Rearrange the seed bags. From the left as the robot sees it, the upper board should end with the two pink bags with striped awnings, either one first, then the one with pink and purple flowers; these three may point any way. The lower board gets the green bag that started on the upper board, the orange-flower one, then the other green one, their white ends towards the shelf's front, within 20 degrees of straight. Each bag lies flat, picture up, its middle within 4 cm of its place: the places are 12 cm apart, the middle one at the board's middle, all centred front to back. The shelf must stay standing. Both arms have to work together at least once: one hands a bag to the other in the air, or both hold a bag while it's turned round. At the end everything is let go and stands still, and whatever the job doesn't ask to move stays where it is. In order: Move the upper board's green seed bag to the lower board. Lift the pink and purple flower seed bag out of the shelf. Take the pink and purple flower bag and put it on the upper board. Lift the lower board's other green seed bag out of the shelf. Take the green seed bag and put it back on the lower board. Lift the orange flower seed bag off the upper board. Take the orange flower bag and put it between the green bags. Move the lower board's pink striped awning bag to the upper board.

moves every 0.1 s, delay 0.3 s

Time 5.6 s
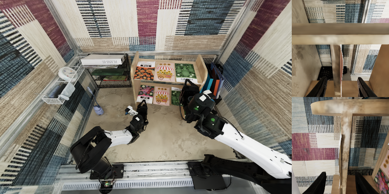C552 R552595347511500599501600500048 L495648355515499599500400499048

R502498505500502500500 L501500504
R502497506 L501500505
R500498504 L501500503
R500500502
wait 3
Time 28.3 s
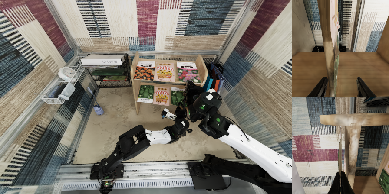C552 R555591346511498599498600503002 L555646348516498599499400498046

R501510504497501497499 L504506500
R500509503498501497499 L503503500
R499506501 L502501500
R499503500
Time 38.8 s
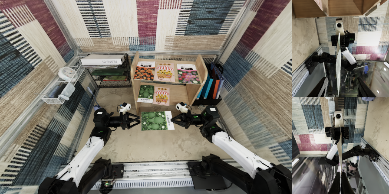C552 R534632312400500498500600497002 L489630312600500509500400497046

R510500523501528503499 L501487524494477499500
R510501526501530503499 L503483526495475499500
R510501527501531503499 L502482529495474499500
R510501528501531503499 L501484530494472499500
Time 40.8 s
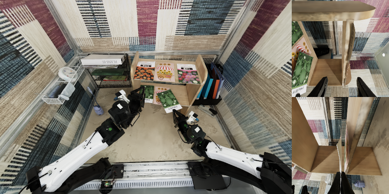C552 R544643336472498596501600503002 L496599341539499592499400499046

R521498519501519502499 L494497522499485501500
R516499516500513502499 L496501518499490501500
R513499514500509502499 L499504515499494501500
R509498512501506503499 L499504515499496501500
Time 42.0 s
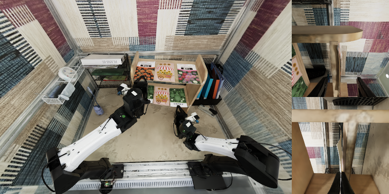C552 R554647346509499600501600501002 L495593354510499599500400499046

R503500505 L504503507
R502499505 L504503505
R502499505 L504504505
R502499504 L503504505
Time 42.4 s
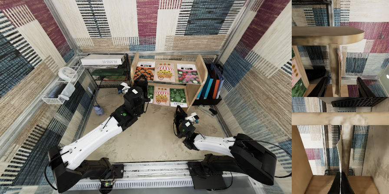C552 R555648347510499599500600501002 L495593355510499599500400499046

R501499504 L503504505
R500499503 L503503504
R499499502 L502501502
hold
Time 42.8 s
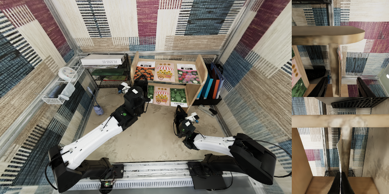C552 R555648347511499599499600501002 L495594356510499599500400499046

hold
hold
hold
hold
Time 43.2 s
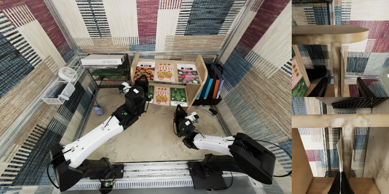C552 R555648348512499599499600501002 L496594357511499599501400499046

hold
hold
hold
R500500500500500500540 L500500500500500500460
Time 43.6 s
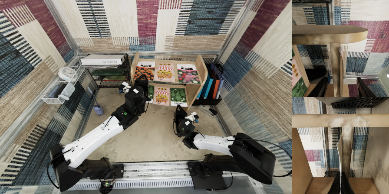C552 R555648348512499599500600501002 L496594357511499599500400499046

R500500500500500500540 L500500500500500500460
R500500500500500500540 L500500500500500500473
R500500500500500500540 L500500500500500500495
R500500500500500500532
R500500500500500500513
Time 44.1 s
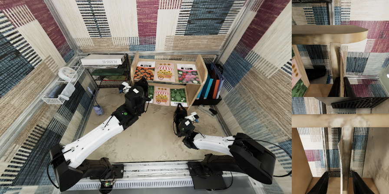C552 R555648348512499599500600501044 L496594357511499599500400499004

hold
hold
R499500494 L500493500
R498500488 L501487499502500500499
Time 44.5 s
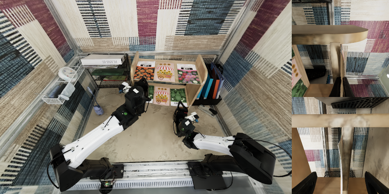C552 R555648348512499599500600501079 L496594357511499599500400499002

R498499479500499500500 L503478495503500500499
R498499471 L506476492504501501499
R499496472499495499500 L507480488503504502499
R499494478498492498500 L509486485502506503499
R497488485498486497500 L507494481499511504499
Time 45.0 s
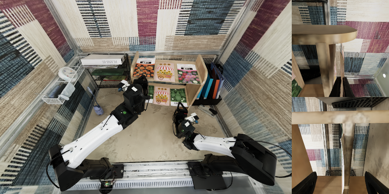C552 R554647345511499599498600501079 L496588356511495599497400496002

R491487488498480496500 L505495476498515504499
R485488490497473494495 L502494472499519503499
R481488491496470493495 L501497471499522503499
R477486492496468493491 L503506473497523504499
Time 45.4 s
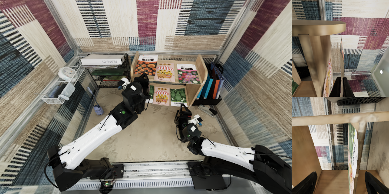C552 R554639338504496600495600504079 L498584354517494598498400494002

R473482491496466494494 L506514476496524505499
R471481489496465495491 L508518476495525505499
R471481486496464495494 L509519475495526505499
R471480483497463496491 L508517474496527504499
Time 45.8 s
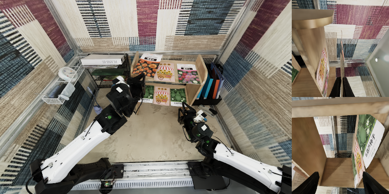C552 R553631336481496598496600504071 L496578345534492593496400493002

R472479480497463497494 L507515472497527504499
R473476476498463498491 L507514470497528504499
R475473472498462498493 L508514469497529503499
R477470468499462499493 L508514467497530503499
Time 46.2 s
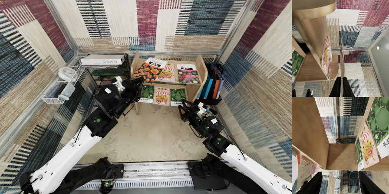C552 R549622336455498589498600501060 L495580340554495584497400495002

R478469464499462499500 L507515466497530503499
R479469460499463499500 L507514465497531503499
R482469458499464499500 L506513464498532503499
R485467458499465499500 L505512463498533503499
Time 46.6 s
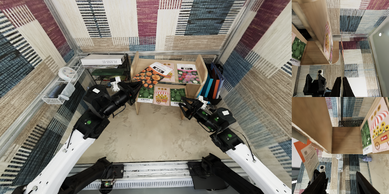C552 R546612331432500573499600500050 L494581333572496569498400497002

R488467458499466499500 L504512461498534503499
R490467462499467499500 L503512461498534502499
R492468465499468499500 L503512462498534502499
R494480472499475499500 L504510471498526502499
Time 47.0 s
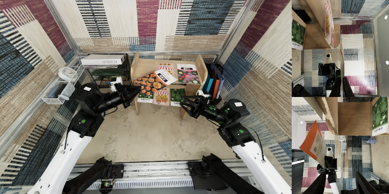C552 R543600323413500550499600499049 L493582326588498548499400498002

R494483476499477499500 L503509475499523502499
R494484480499478499500 L502507476500521501499
R495485485500482500500 L500505481500516501499
R492489487502484500500 L500503485501513501499
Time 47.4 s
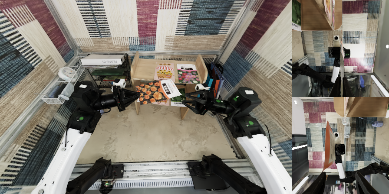C552 R541590317404500527500600498049 L493584318597500523500400500002

R489494486502486500500 L501502488502509501499
R487493489502487500500 L500501491502507500499
R490495490502490500500 L500501493501505500499
R492496490503492500500 L500501495501503500499
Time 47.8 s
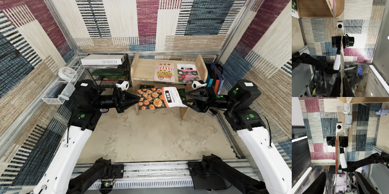C552 R539587316401501512501600496049 L493585314600500508500400502002

R492497491503493500500 L500502497
R490497491503493500500 L500502499
R490498492503493501500 L500502499
R490498493503493501500
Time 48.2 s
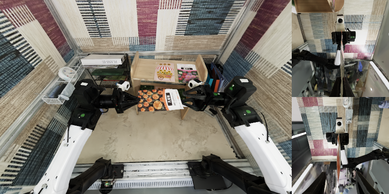C552 R537586315400501505501600495049 L493585312600500503500400501002

R493498494503495501500
R495498495503496500473
R498497495503497500473
R498497495504497501486
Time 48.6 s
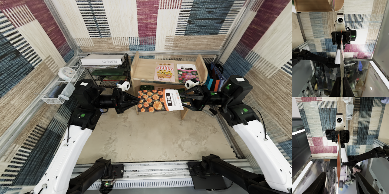C552 R534585314400501500501600495049 L493585312600500503500400501002

R499498494503497501500 L500502500
R499498494503497501500
R499500495502498500500
R499500496
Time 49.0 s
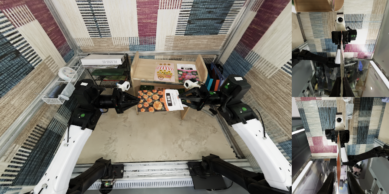C552 R533585314400501500501600496023 L493585312600500503500400500002

R500501497
R500501498
hold
hold
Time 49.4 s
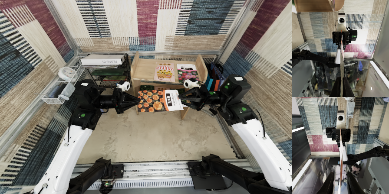C552 R533585313400501498501600498023 L493585312600500503500400500002

R500501499500500500478
R500501499500500500478
R500501500500500500493
hold
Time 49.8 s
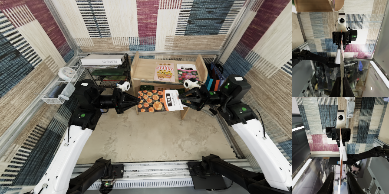C552 R533585313400501498501600499015 L493585312600500503500400500002

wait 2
R500500500
hold
L500500500500500500540
L500500501500500500540
L500500501500500500532
L500500501500500500508
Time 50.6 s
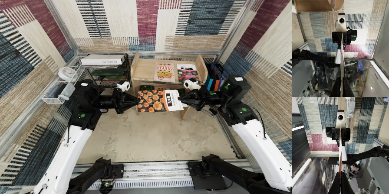C552 R533585313400501498501600499002 L493585312600500503500400500008

hold
hold
R502501500 L494501501500498500500
R504501500 L487502501500496500500
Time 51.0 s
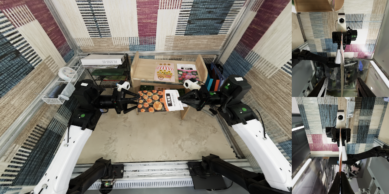C552 R533585313400501498501600499002 L493585312600500503500400500046

R505502501500502500499 L485506501500494500500
R505502501500504500499 L486508499500494500500
R505505503500509500499 L494515500500492499500
R504507506500513500499 L500521505501490499500
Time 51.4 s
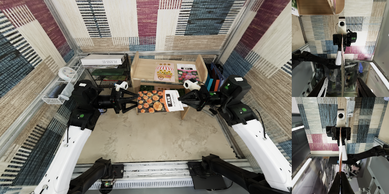C552 R533585312400501497501600498002 L491586313600500507500400500046

R503511509500518499499 L507528510500486498500
R501513513500521498499 L511529516501482498500
R498515516499523497499 L515530519502480498500
R496517518500524497499 L515528522503477498500
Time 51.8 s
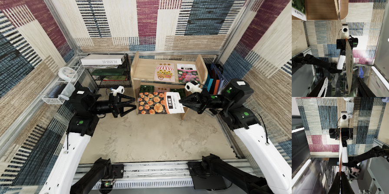C552 R534587311400501502501600498002 L488593313599501515500400501046

R496519521500526496499 L515526525504475497500
R498519524500528495499 L514525526504474497500
R500517526500530495499 L513523527505473497500
R502516528500532495499 L512520528505472496500
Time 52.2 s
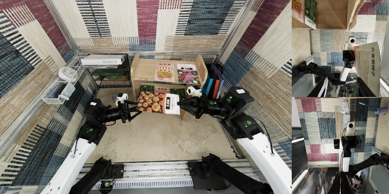C552 R532591311402503519503600496002 L494607316596502529501400504046

R505516529500534495499 L512517528506471496500
R509515530500535496499 L512516529506471496500
R514512530501537498499 L511514529505471497500
R518510530501538500499 L509512528505471496500
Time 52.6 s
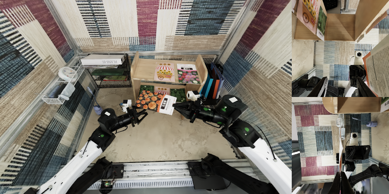C552 R529597313408508539506600493002 L501619321588503548501400504046

R522506527503538501499 L508509527505471496500
R525501525504538503499 L508509525505471496500
R530499521505538504499 L508508524505472496500
R534498517506538505499 L508508522505472496500
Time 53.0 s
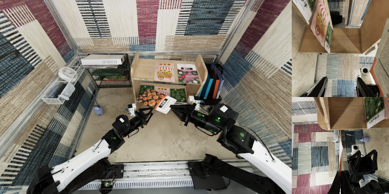C552 R529604316422514561510599490002 L508629326575504566502400503046

R538498513506538505499 L508508522505472495500
R541498510506538505499 L509505521505472495500
R544499508506538505499 L511500521505472493500
R546500506506538505499 L511498520505473492500
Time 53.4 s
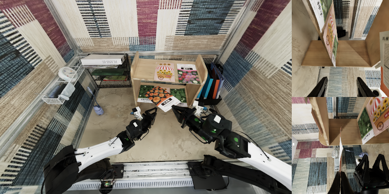C552 R533607319443512581508599491002 L515639332558505581505400503046

R546502503506536504499 L511500519505473493500
R545502501505535503499 L511505517504474494500
R535499501504526503499 L505500511503481495500
R529497501503521502499 L503498512502485495500
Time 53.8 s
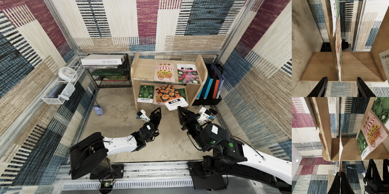C552 R541610319469506595503600495002 L521645338538503593505400502046

R523498500502517501499 L501496514502488496500
R517499499501513500499 L505497513501492497500
R512500499501509499499 L505502512500495499500
R508500500501507499499 L503502512500497500500
